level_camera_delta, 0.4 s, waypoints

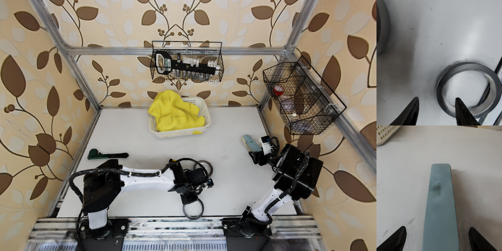R 375 816 484, -30 57 76, 94 4 34, 77. L 10 816 250, 20 98 6, 27 0 -96, 45. Camera 859, 0 77 63, 100 0 0

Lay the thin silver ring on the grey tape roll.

R468431464501483501501 L499526496499500503499
